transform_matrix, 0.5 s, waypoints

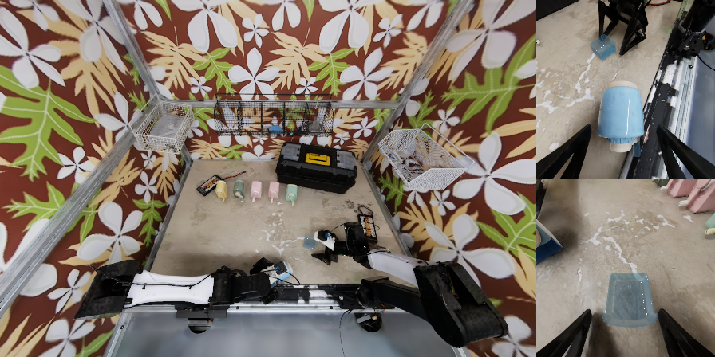R 190 -153 18, 26 74 -62, 94 -34 -1, 84. L 65 32 67, 32 -66 -68, -91 -43 -1, 85. Camera -44 63 795, 63 0 -78, 0 -100 0
right matrix: 0.217 0.942 0.256 0.190 0.583 -0.335 0.740 -0.153 0.783 -0.012 -0.622 0.018; gripper: 0.084
left matrix: 0.284 -0.905 0.316 0.065 -0.616 -0.425 -0.663 0.032 0.734 -0.007 -0.679 0.067; gripper: 0.085

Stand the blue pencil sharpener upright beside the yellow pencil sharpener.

right matrix: 0.215 0.942 0.257 0.190 0.582 -0.335 0.741 -0.153 0.784 -0.010 -0.621 0.018
left matrix: 0.283 -0.906 0.316 0.071 -0.606 -0.424 -0.673 0.024 0.744 -0.001 -0.669 0.050; gripper: 0.084
